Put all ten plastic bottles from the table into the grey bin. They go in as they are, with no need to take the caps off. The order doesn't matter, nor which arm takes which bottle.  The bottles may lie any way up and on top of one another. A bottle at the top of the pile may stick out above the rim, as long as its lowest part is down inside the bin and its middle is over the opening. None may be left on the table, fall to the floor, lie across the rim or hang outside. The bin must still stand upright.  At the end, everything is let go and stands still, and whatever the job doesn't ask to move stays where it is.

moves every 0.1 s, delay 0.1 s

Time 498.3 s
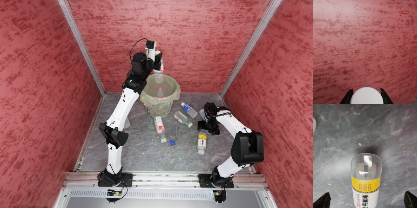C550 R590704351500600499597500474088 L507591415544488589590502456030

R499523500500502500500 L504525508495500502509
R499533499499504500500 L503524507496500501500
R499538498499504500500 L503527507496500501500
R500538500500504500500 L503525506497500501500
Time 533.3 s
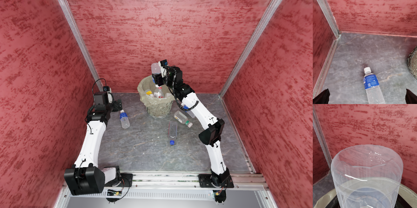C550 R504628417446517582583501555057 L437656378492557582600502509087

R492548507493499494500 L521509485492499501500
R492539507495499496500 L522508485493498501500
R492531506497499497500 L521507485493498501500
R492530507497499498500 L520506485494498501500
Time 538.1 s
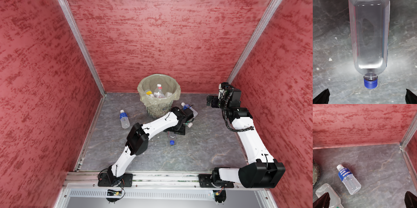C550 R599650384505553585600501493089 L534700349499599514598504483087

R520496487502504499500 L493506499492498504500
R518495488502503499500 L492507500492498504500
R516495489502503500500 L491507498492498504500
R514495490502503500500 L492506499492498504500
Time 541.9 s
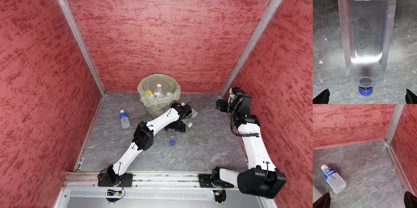C550 R612652378514552584599501483086 L535707352499600498599501488087

R491508511496495499493 L501516505518501496500
R487507514496493499489 L505513510519501494500
R483504516496492499492 L513512513518501492500
R481503517497491499489 L515512514514501493500
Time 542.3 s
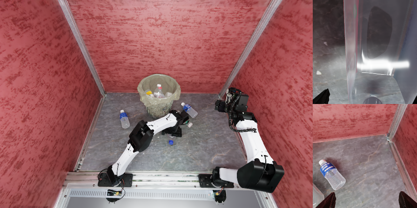C550 R611658381512558581599499486073 L531718351496600505599505488087

R481503517497491499493 L511515511509501495500
R481505516496491498500 L508509507507501496500
R481505516496491498500 L506506505505501497500
R481505516496491498500 L502504502504501499500
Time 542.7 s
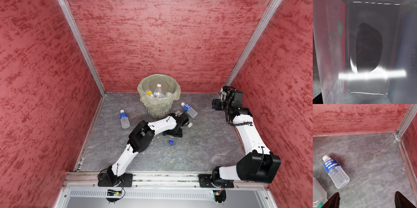C550 R606662386506562578600498494065 L534723354501599512599501489087

R481506516496491499500 L501501501503501500500
R481507516496491499500 L500501500502501500482
R481507516496490499500 L499501499502501501482
R481508515496490499500 L499502498502501501468
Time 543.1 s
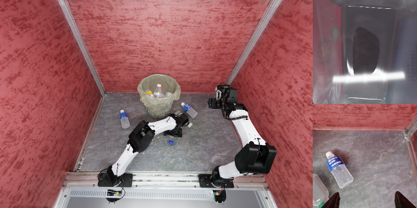C550 R602666391501567574600497501065 L535723355502599514599500489075

R480507515496490499500 L498502498501501501478
R480508515496491499500 L498501497501501501460
R479508515496491499500 L498501497501501501460
R480509515496491499500 L498491496501501501460
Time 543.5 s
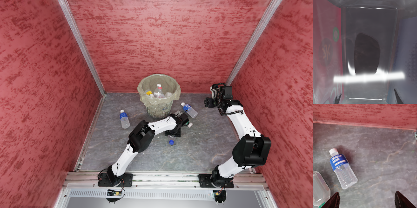C550 R598671396496571571600496509065 L535723355502599514599499489060

R480509514495490499500 L498480496501501501460
R481509514495490499500 L499466495503502501490
R480509513496491499500 L501451496505503500490
R483506508497493500500 L504450498506503498490
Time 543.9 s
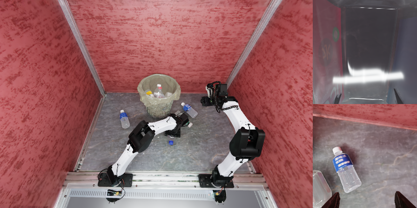C550 R594675402492574566599496517065 L534722354500599514599502488060

R484505506497493500500 L506443501509505496490
R486504507497493500500 L506441501511506495490
R485504509497493500500 L506440502512507496490
R486504506498494500500 L506449502511507496490
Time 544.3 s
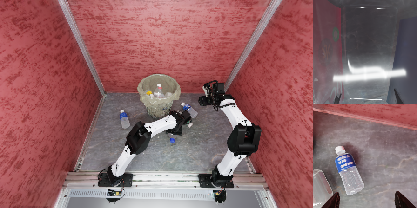C550 R591678404489576563598496521065 L536710354503598520599500485060

R486506505497494500500 L506447503512507496490
R485506505497494500500 L505446503513508496490
R484506508497493500500 L507440505515509495490
R486505505498494500500 L506447504513508495490
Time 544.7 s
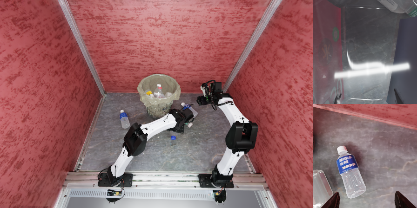C550 R589680407487578561597496525065 L538699355507596529598499479060

R486506505497494500500 L505444506514508495490
R486505505497494500500 L504443507515508495490
R484507508497493500500 L505438508517508494490
R485506505497494500500 L504446506515507494490
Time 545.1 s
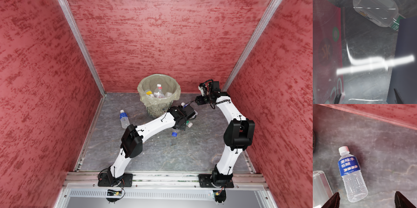C550 R587683409485579559596496529065 L539688356513592538596498473060

R485507504497494500500 L504443509516507494490
R485507504497494500500 L503440512517507493490
R484507506497493500500 L504435516519507492490
R486506505497494500500 L503443513516506492490
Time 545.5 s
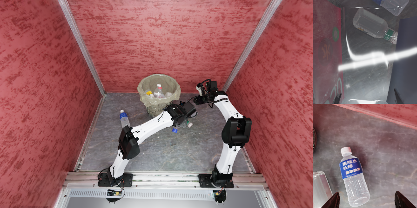C550 R585685411484581556595497532065 L540677358518587546594499467060

R486507504497494500500 L501440517517505491490
R485508504497494500500 L500438520518505491490
R484509505497493500500 L499434523519505490490
R485507504497494501500 L498440522517504491490
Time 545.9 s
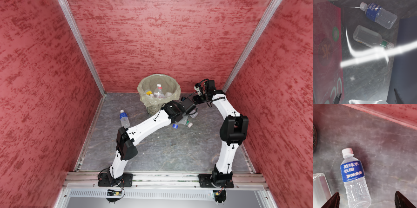C550 R583688414482582554593497536065 L541667361524581554592499461060

R485507503497494501500 L495439524517503490490
R485507503497494501500 L494437526518503490490
R484507504497494500500 L492433529519503489490
R485507502497495500500 L494439523517503490490
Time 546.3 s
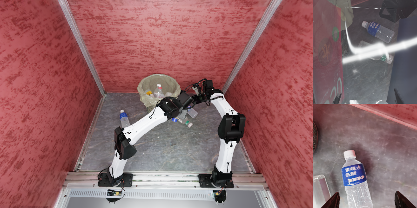C550 R581690416480583552592497539065 L539657367528574561591500458060

R486507501497495500500 L493438524518503489490
R487507501497495501500 L493436525518503489490
R487507503497494501500 L492432529520504488490
R487507501497495501500 L494438523517503489490
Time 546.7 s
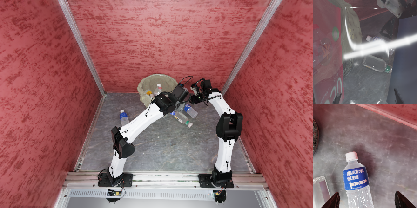C550 R579692417479584551591497542065 L536648375531567568591501458060

R487508501497495500500 L495442524517504489490
R486508500496494500500 L495441524518505489490
R486506502497494500500 L495443526518505489490
R485508501497494501500 L493442531519504489490
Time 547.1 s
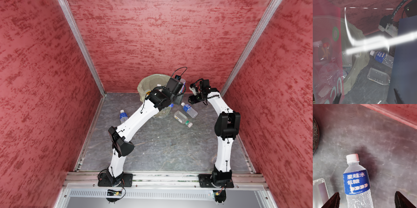C550 R577694419478584549590498544065 L532638382535558574590501457060

R485510500496494501500 L493439532520505488490
R487508499497495501500 L499450524517505490490
R487507500497495501500 L500458528517505491490
R486507499497495500500 L501464532517506492490
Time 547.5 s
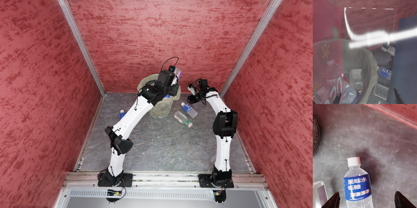C550 R576696421477585547588498547065 L527627390538546580590500457060

R486508501497495500500 L500467539518506491490
R485509500497495501500 L497468543519505491490
R486509499496495501500 L499472539518505491490
R487508499496495501500 L503479534516506492490
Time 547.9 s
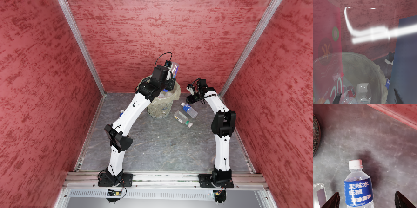C550 R574698422476586546587498549065 L523624401541537583590500456059

R488507499497495501500 L506486529514506494490
R488508497497495501500 L506490526513506495490
R487508497497495500500 L506490522512506495490
R487508498497495500500 L505489520512505495490
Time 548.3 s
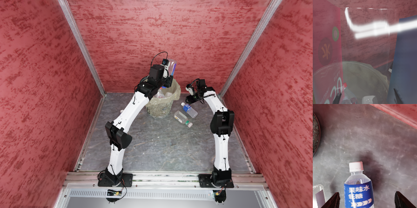C550 R573699423475586545586499551065 L522626409543532584589500454059

R486507499497495501500 L505486518512505495490
R487508498497495501500 L505486516511504495490
R488508498497496501500 L505487515511504496490
R488508497497496501500 L504488514510504496490
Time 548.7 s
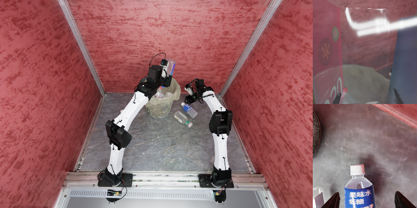C550 R572701424474586544585499552065 L522627412545529584588500453059

R488506497497496501500 L504488512510504496490
R488506497497496501500 L504488512509503496490
R488505497497496501500 L504488512509503497490
R489505496497496501500 L504486510509503497490
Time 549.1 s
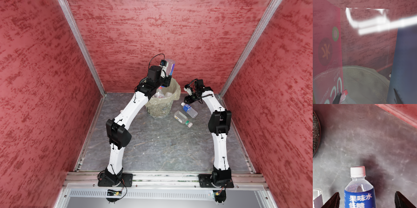C550 R571702425474586543584499554065 L521629415546527584588499452059

R489506496497496501500 L503486510510503497490
R489507496497496501500 L503486511510503496490
R489506496497496501500 L503486509509503497490
R489505495497496501500 L503483507509503497490
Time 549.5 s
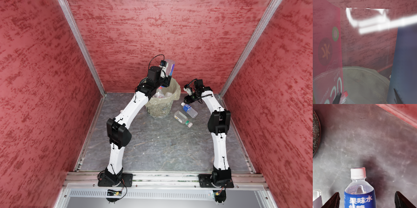C550 R570703425474587542584499554065 L521631417547527584588500452059

R490504495497497501500 L504482506509503497490
R491503495497497501500 L504482506509503497490
R491503495498497501500 L504483506509502497490
R491504495498497501500 L504483506509502497490
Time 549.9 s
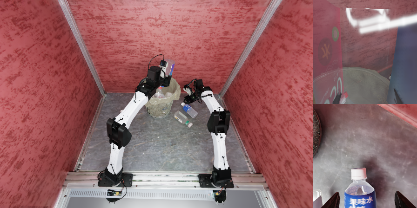C550 R570703425473587542583499555065 L521630417547526584587500451059

R492504495498498501500 L503485505508502497490
R494504495 L502488504506501498490
R498504497 L501491502504501498490
R501504498 L501495501
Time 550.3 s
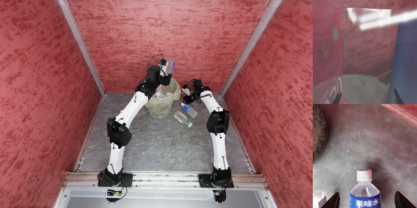C550 R567703425471587541582500557065 L522627418549520585587501450059

R502504498 L501497500
R502503498
R502502499
hold
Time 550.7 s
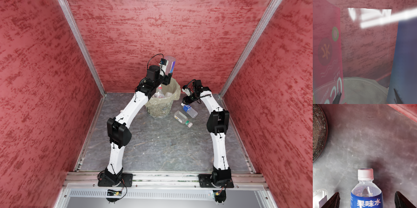C550 R567704424471587540582501557065 L522626418550518585586501449059

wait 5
R499506502 L499508500
R498513503 L500515500
R495523505500499500500 L500527500499500501509
R493530508 L499529498
R491535511 L497517495503500498500
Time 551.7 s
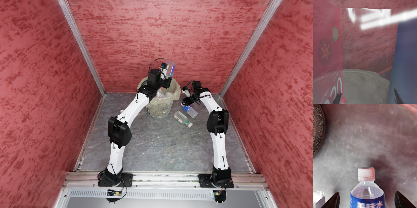C550 R567708424472588538582502557065 L523638420549524584586501449060

R490538511 L496503493506500497500
R489533512 L495483491509500495500
R490526512503499500500 L494471491510500494500
R492517511504499500500 L494464491510500494500
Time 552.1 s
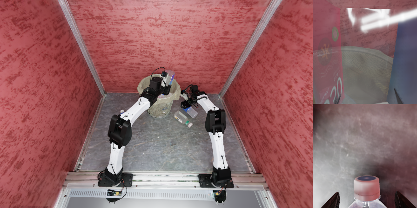C550 R566719425472589536582503558065 L523653420548530582586501449060

R493512510504500500500 L494463491509500495500
R495507508503500500500 L495466491508500496518
R495505506 L495470491506500496518
R496505505502500500473 L495473491505500497523
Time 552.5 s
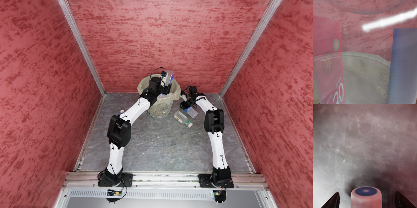C550 R565723427471588538581502558065 L523650420549525584586501449072

R496505505502500500474 L495476490504500497513
R496506504501500500460 L494470488504500498507
R496506504501500500461 L493468487503500498500
R496506504501500500460 L492466485
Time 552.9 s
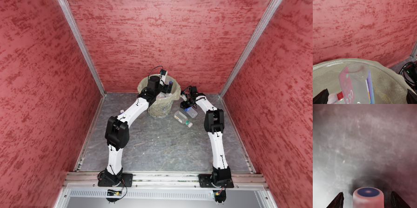C550 R565723427471588538581501558055 L522643418549520585586501449089

R496505503501500500460 L492467483
R498494501 L487467482497499501500
R500484498 L483466481495499502500
R503469497502500501490 L473478482491497502500
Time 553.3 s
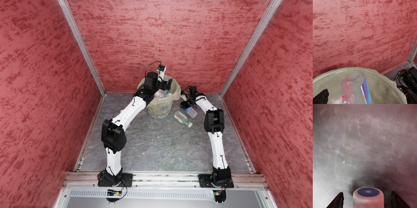C550 R565723427471588538581501558055 L519631413550517585586501450089

R506455495503501502490 L465491485487495502500
R506455495503501502490 L473506490487496502500
R507441495505502504490 L476515493486496502494
R508429496508502506490 L480520494485497502494
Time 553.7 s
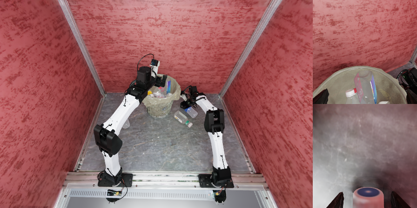C550 R565721426471588538581502558055 L509623409545521587589499454088

R509422496509502507490 L477519494485496502500
R509420495510503508490 L473516493486495501493
R509422494510503508490 L472512491487495500493
R506427491510503508490 L473510490487495500500
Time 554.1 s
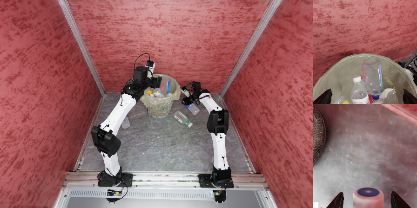C550 R566706427467583544582502557055 L501627409541532586591495458080

R502428491510502508490 L474513491487495500492
R501427491511502508490 L474517492486496500492
R500426493513502508490 L475519492486496500500
R500424492514502507490 L475519492486495500493
